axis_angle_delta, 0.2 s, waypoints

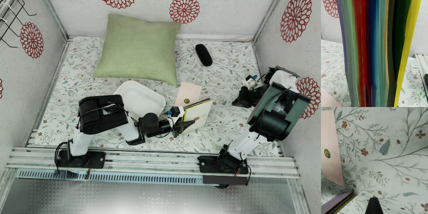R 257 -364 89, 16 47 -87, -19 -85 -50, 0. L 159 -156 109, 32 -95 0, -95 -32 6, 23. Camera -191 -43 839, 49 2 -87, 4 -100 0

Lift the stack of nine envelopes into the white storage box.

right position: 0.0 0.0 0.0
left position: 0.1 0.0 0.0; rotation: 0.16 -0.69 0.71 0.7; gripper: 2.1
